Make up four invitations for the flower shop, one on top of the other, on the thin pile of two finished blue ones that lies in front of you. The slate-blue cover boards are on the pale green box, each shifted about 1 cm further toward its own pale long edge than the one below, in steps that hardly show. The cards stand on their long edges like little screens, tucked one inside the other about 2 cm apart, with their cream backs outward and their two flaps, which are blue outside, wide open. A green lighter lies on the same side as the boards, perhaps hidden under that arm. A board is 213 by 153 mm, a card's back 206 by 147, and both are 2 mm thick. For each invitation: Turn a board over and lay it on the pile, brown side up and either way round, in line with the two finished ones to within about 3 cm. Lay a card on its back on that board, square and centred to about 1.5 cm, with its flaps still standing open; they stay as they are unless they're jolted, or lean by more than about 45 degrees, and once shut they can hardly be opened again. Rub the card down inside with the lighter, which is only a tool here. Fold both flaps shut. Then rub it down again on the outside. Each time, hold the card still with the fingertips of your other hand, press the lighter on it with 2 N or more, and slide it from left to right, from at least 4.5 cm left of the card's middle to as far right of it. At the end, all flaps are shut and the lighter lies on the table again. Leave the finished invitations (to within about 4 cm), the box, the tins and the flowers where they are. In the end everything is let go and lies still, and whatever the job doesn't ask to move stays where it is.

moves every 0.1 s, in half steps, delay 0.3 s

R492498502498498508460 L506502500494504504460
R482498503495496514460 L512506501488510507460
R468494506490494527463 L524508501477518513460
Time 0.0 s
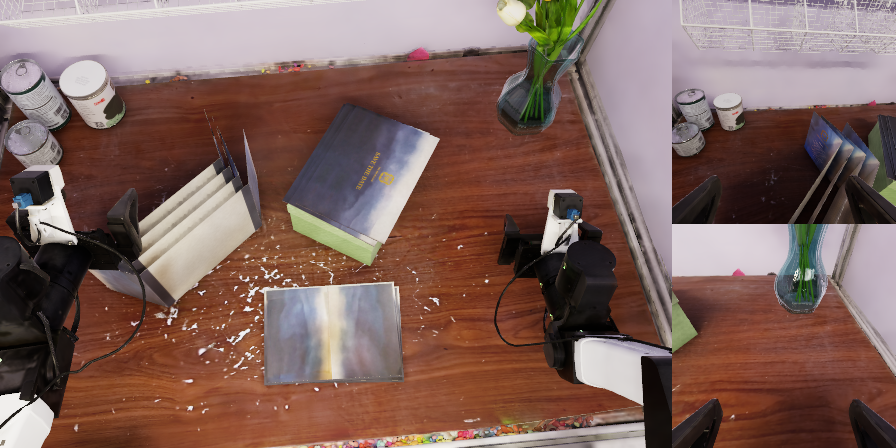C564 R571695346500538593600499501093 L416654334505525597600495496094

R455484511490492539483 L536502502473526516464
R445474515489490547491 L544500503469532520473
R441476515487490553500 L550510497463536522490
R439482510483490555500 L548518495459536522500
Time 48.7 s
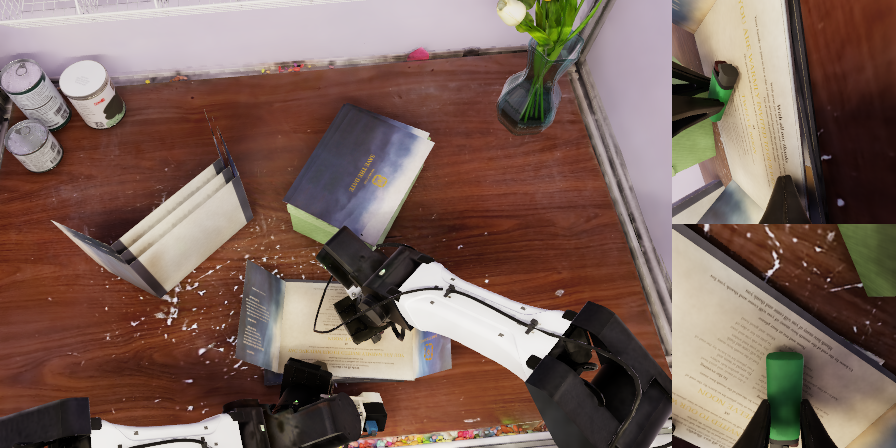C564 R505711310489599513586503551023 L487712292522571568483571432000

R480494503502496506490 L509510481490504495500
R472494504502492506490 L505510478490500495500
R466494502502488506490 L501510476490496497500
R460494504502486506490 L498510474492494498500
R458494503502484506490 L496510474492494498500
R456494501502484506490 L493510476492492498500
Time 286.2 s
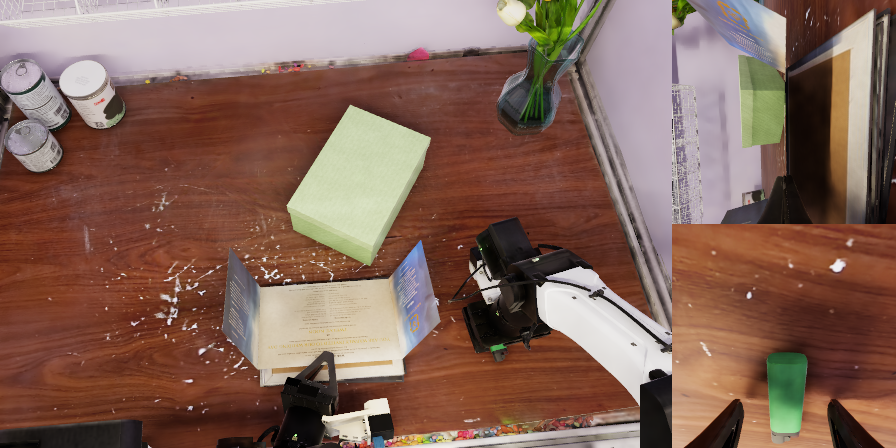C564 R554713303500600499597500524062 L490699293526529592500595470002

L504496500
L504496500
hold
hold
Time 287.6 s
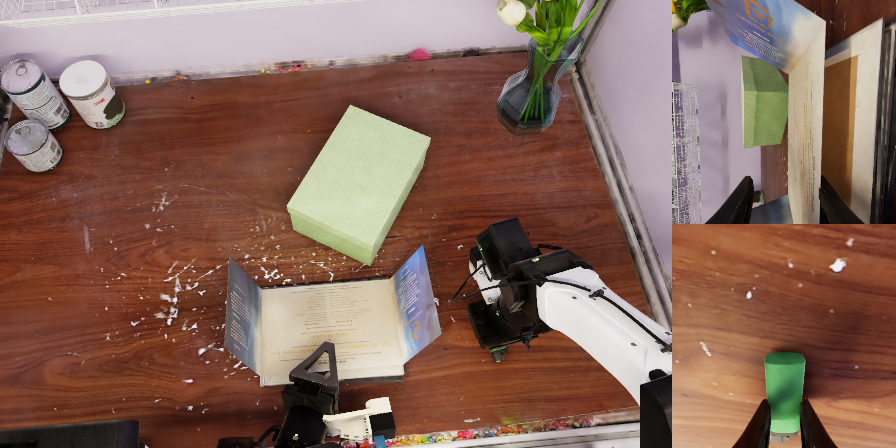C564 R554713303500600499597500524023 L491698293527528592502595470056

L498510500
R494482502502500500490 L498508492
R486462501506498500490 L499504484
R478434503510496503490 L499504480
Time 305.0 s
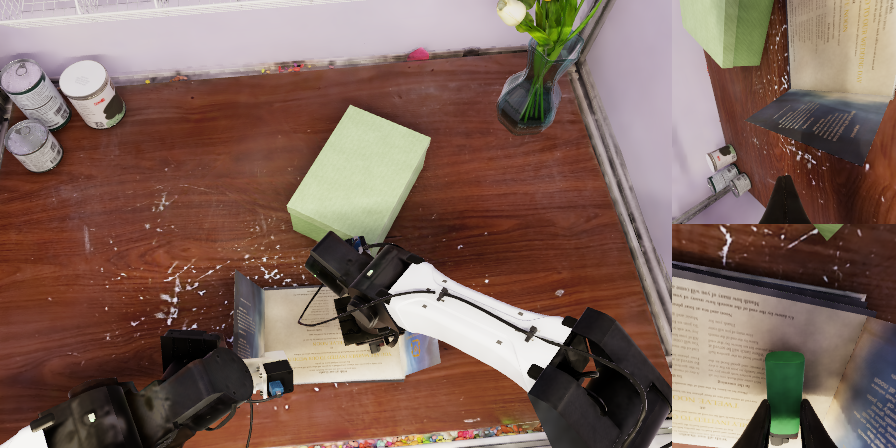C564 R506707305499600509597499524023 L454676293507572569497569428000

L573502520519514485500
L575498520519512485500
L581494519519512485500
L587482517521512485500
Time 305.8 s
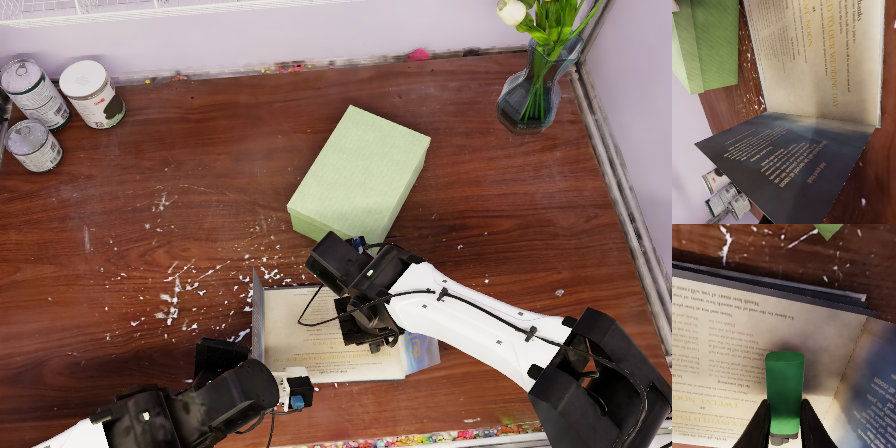C564 R506707305499600509597499524023 L461691294510573568485569429000

R497458514510500505490 L584480509517508477500
R495432514512496505490 L588484507515508477500
R497402512516494507490 L582492501513506479500
R495378510517490511490 L572490498513504481500
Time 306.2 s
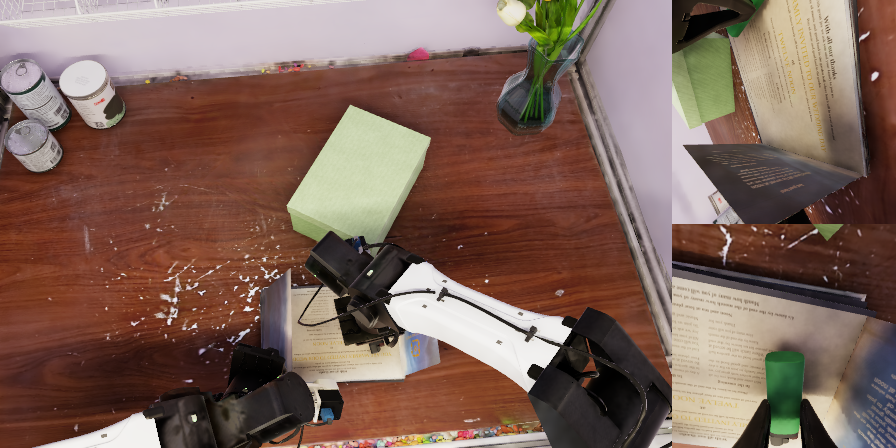C564 R506707305499600509597499524023 L471696293514572568479569431000

R498366506517490511490 L566480496513500479500
R500390502514490509490 L554472501513498477500
R506398498512490507490 L548474501511496479500
R514400493510488505490 L542476502511494479500
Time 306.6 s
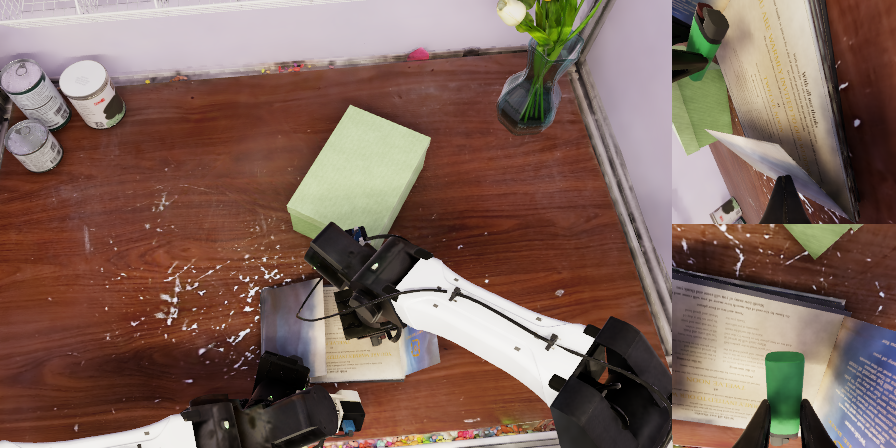C564 R506698306498599513597499525023 L479702291519571567475570433000

R518388493512488507490 L542482498511494481500
R514396497514490509490 L538478500511494483500
R542422495512492507490 L534476506511494481500
R568448494508492502490 L529476510509494481500
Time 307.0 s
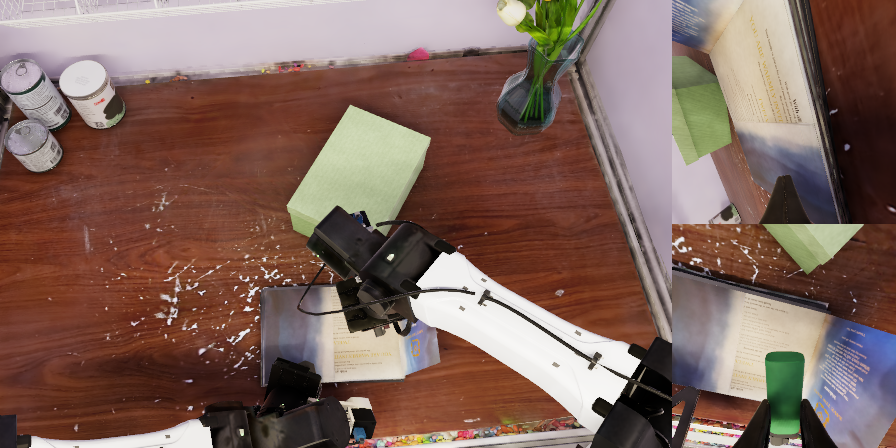C564 R507686306496599516596500529023 L483704290520571568476571434000

R591464493506494502490 L527478510509494481500
R572470494504494502490 L524480507509496485500
R567480492504494502490 L520484507509496485500
R567492492504492504490 L518486507509496486500
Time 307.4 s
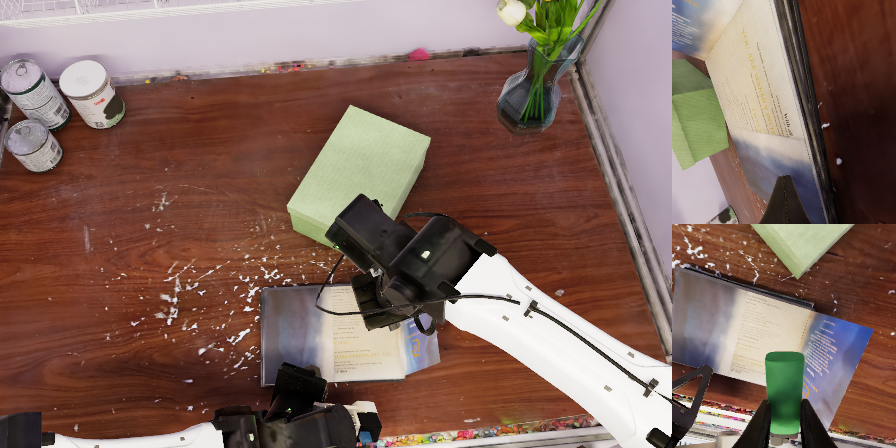C564 R513677306493598519595500532023 L485706289521570568477571434000

R579502491502494504490 L516492507509496488500
R562494498504494506490 L512490505509496488500
R552498499506492508490 L508490504507496490500
R552510499504490508490 L504490502506496492500
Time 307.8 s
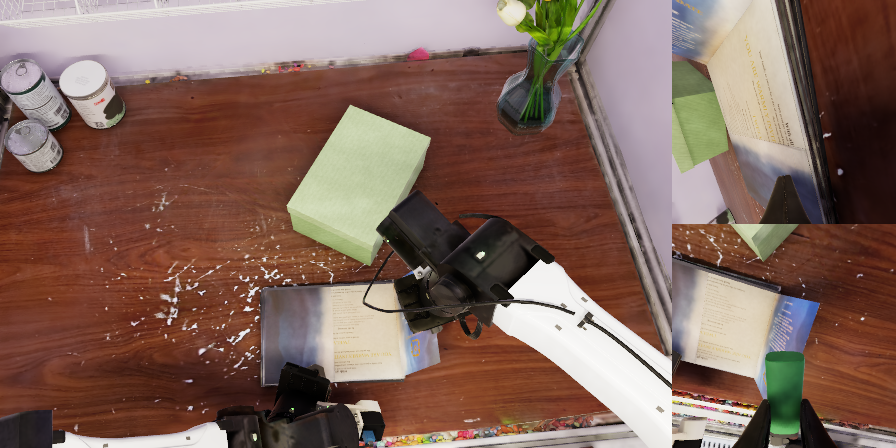C564 R527677304497598518595497532023 L486707290522569569479572434000

R562522494504492508490 L504492502504496494500
R544508501506492508490 L504492502504496494500
R494518504507490510490 L500494500504498496500
R453532509505490510490 L496498498502498498500
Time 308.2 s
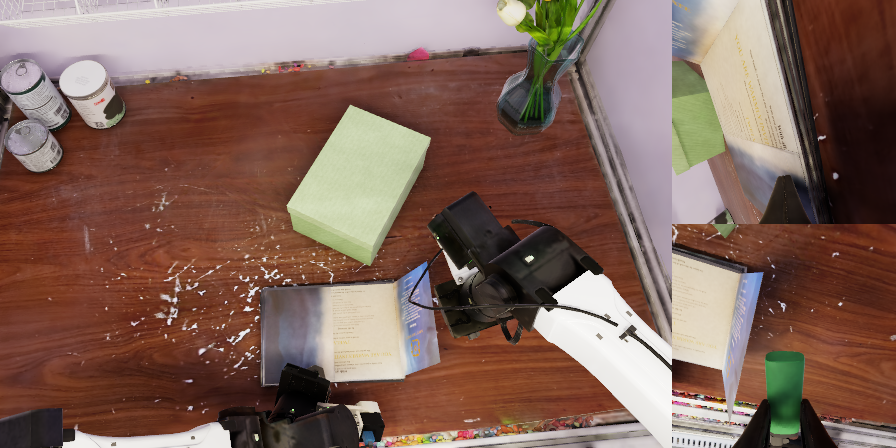C564 R539681303499599515595496532023 L486709289522570568478572434000

R436554506503492510490 L492504498500498500500
R445542509501498510490 L490504497
R433518514505502512490 L492504496
R415494519507504514490 L492504494
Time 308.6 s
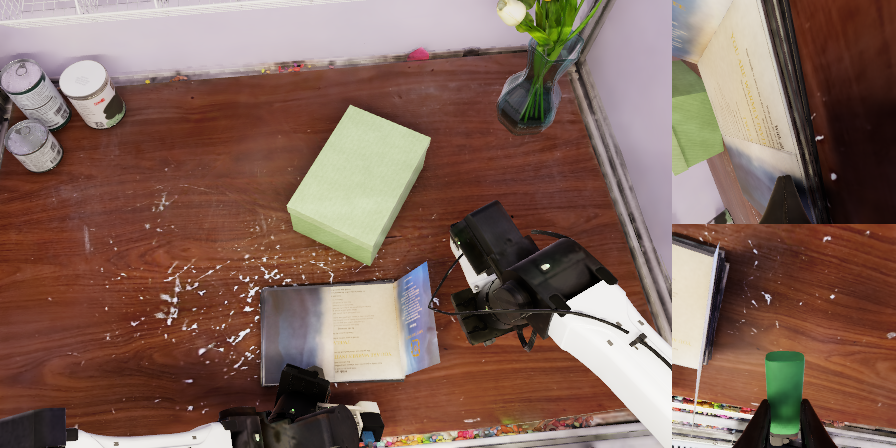C564 R542686303500599515594495534023 L485709289521570568478572434000

R409486519507502514490 L492504496
R402474524509504515490 L492502496
R401470522507506514490 L494502494
R413472517505506512490 L494502494
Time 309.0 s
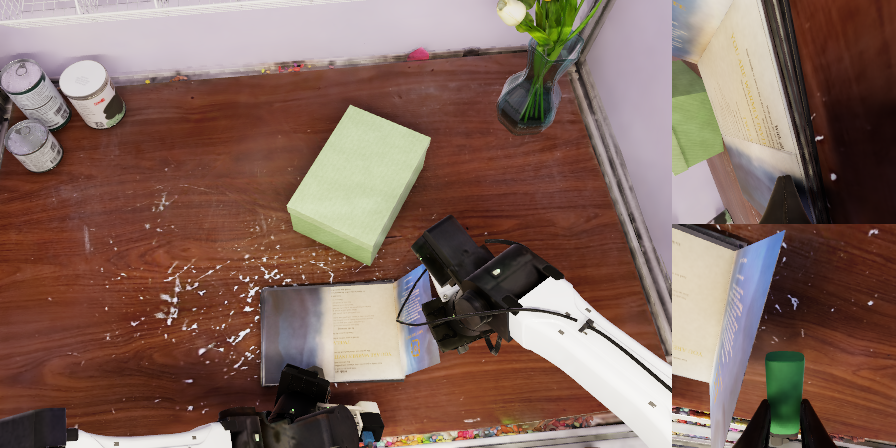C564 R534693302500599512593496537023 L485709289521570569478572434000

R413476515505506512490 L492502496
R413486511505506512490 L494502496
R427490508503506510490 L494502496
R427506508504506508490 L494502498
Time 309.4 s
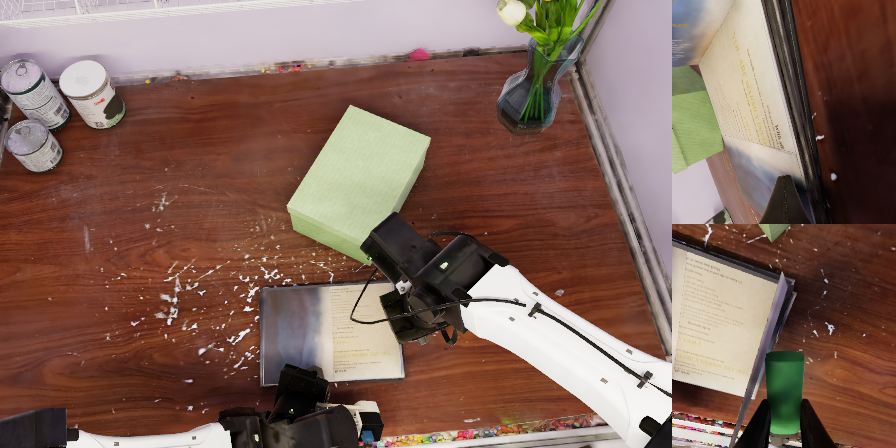C564 R520692305497599514593497537023 L485709290521569569479572434000

R427518508505506510490 L496502498
R437512510505506510490
R425504508507508510490
R413490511507512512490
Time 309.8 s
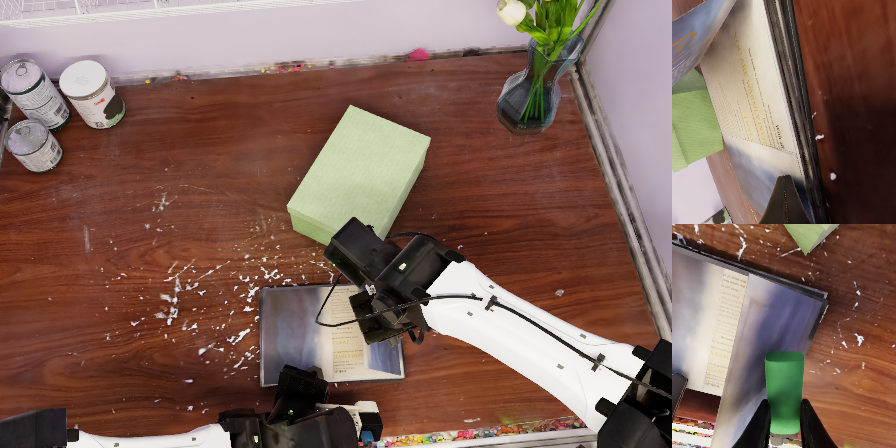C564 R511694304497599512593498536023 L485709289521569569480572434000

R395486510507514512490
R394488504505516510490
R400486502506520508490
R406484498504522506490
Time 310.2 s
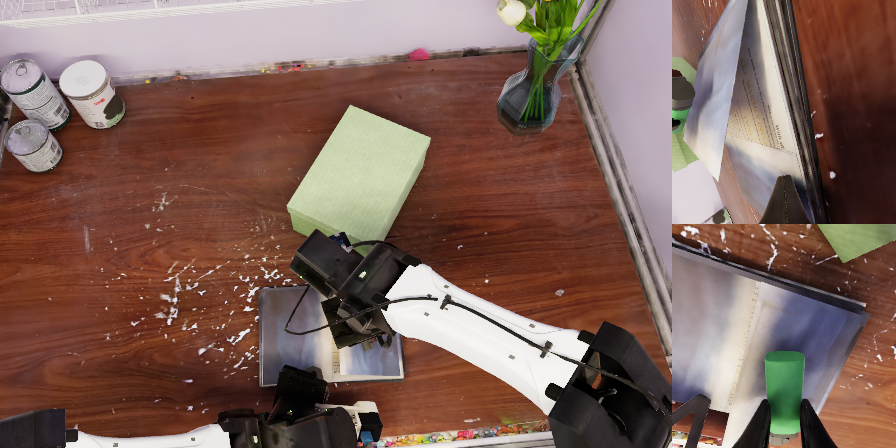C564 R500698304497599512594499534023 L485709289521569569480572434000

R430482498504520506490
R440490498502518504490
R448498497502516502490
R448500499502514502490
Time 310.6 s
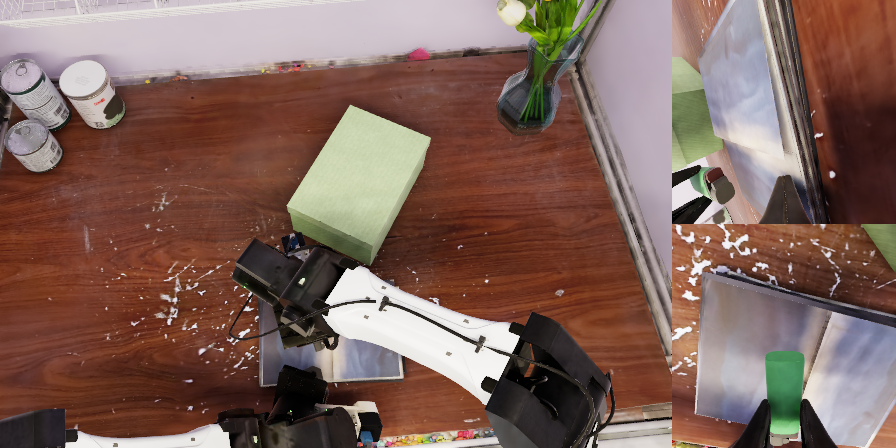C564 R483699304494599514596501529023 L485709289521569569480572434000

R462508498502510502490
R480510499502508502490
R492502504504506504490
R492504506504504504490
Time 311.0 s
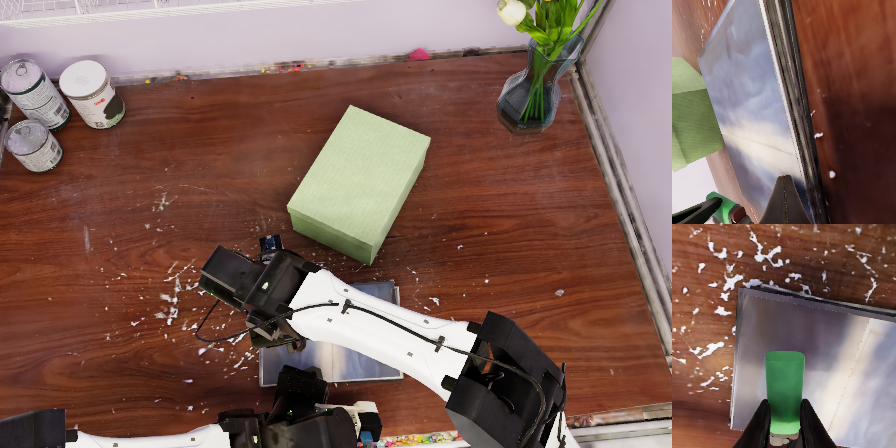C564 R475701303495599514597501523023 L485709289521569569480572434000

R492508506504504504490
R492508506
R494510502502502502490
R496510498
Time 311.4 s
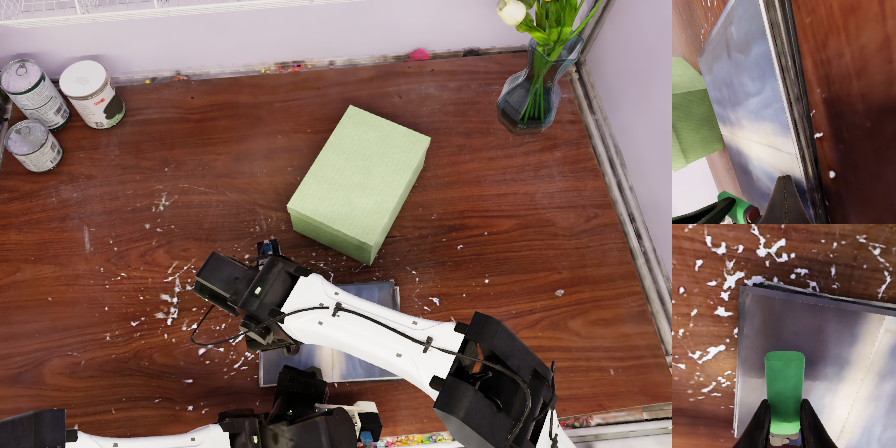C564 R474703303496599514598501521023 L485709289521569569480572434000

R498512494498500500490
R498512492
R496508494498500500490
R496506494
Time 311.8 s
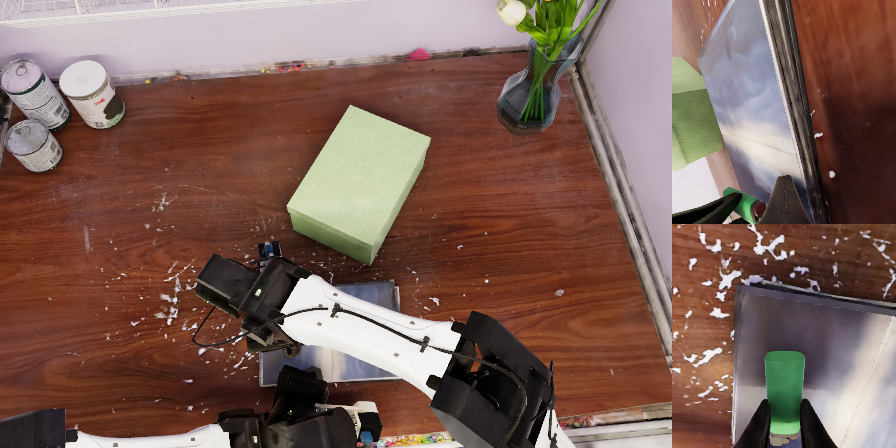C564 R474705302496599514598501520023 L485709289521569569480572434000

R492502496
R492500496
R492500496
R492500496
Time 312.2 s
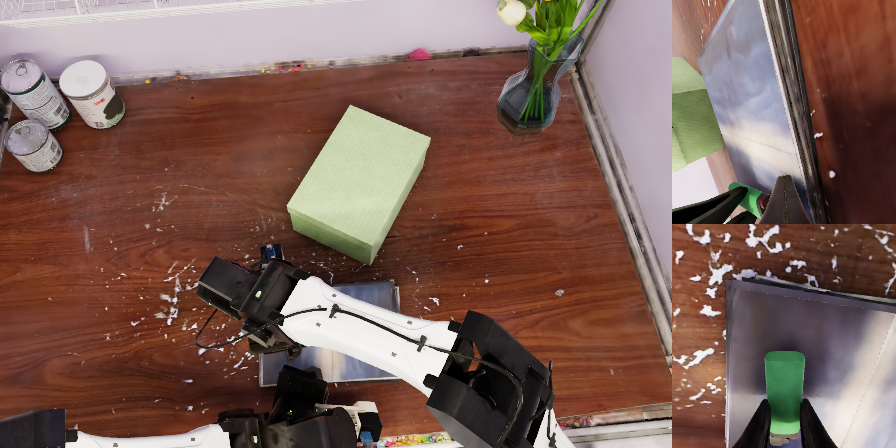C564 R475706302497599513598500520023 L485709289521569569479572434000

R494500496
R494500496
R494500496
R494500496
R494500496
R494500496
R494500496
R494500496
R496500498
R496500498
R496500498
hold
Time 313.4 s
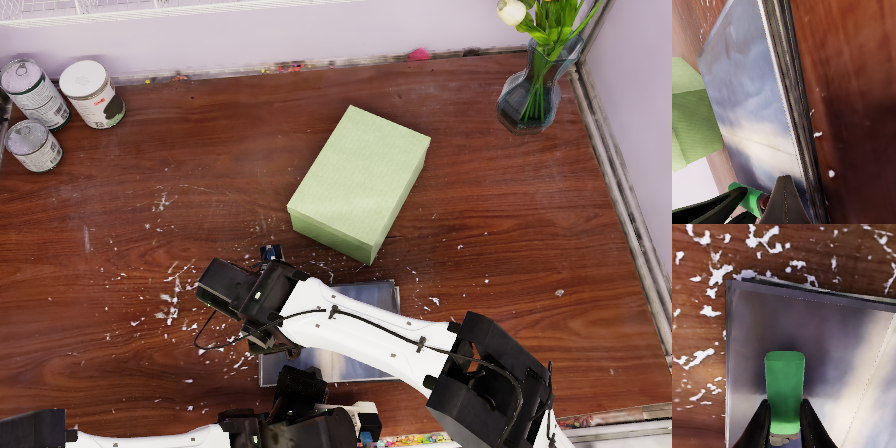C564 R475706302498599514598500520023 L485709289521569569479572434000

R518506507502500492490 L488512495496500506500
R535512516505502484490 L477526489491502514500
R543514517505502482490 L465534486491502519500
R549516513503502480490 L453544483488502525500
R557516513501502476490 L449546485488502527500
R565518512502502474490 L443548485488502529500
R573518512502502470490 L439550484488502531500
R582520509500500468490 L435552484488500533500
R590520509500500466490 L435550484488500533500
R596522508500500466490 L435550484488500533500
R604520508500500466490 L435550484488500533500
R612518509500500464490 L435552484488500533500
R620518509498500462490 L435552484488500533500
R626516509496500460490 L435552486488500533500
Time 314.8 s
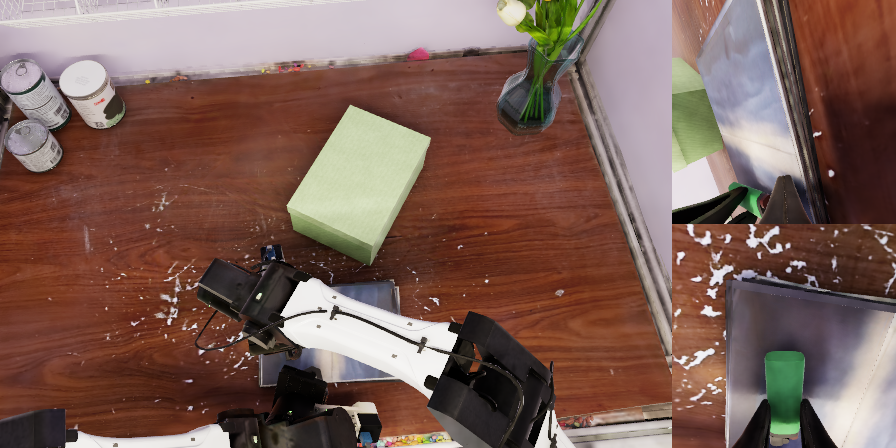C564 R475707302497599514598501520023 L485709289521569569479572434000

R634516510497500458490 L435554486488500533500
R640518510497500458490 L435554486488500533500
R644518511497500456490 L435552484488500533500
R644518511497500456490 L435552484488500533500
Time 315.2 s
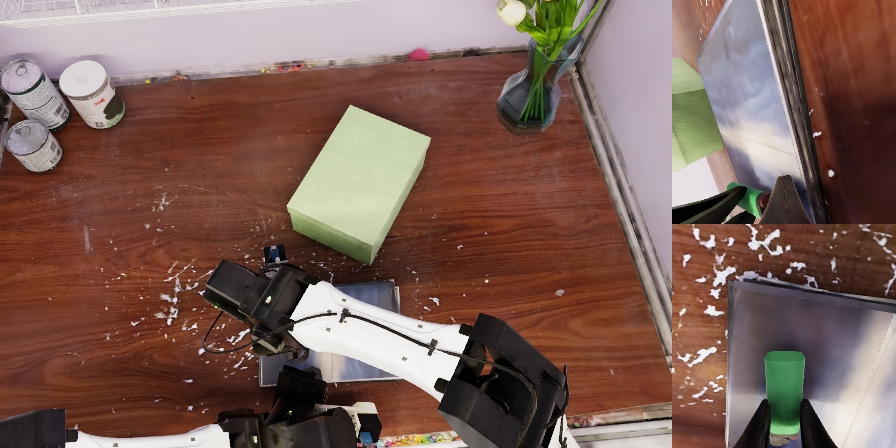C564 R476706302493599515598504520023 L485709289521569569479572434000

R642516508499500454490 L433552484488500533500
R642514508499502454490 L433552484488500533500
R642514508499502454490 L433550484488500533500
R642514508499502454490 L433550484488500533500
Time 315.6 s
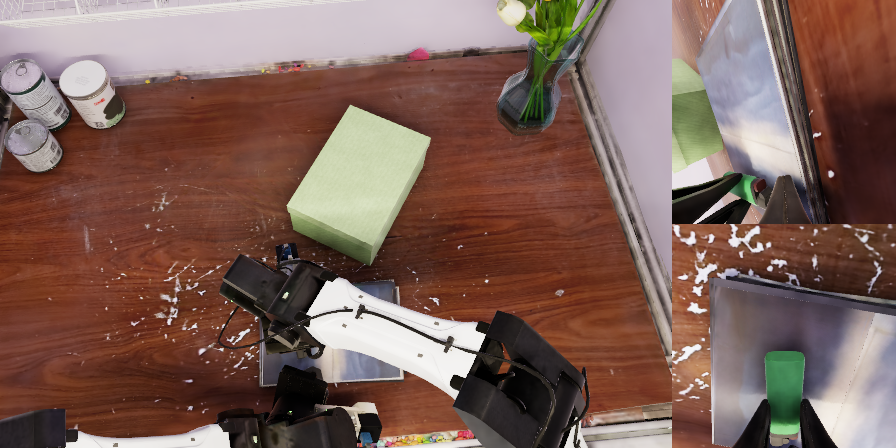C564 R480706303492599514598505521023 L485709289521569569478572434000

R642514508499502456490 L433550482488500533500
R642514506499502456490 L433548482488500533500
R642512506499502456490 L433548482488498533500
R640508506499500456490 L431548482488498533500
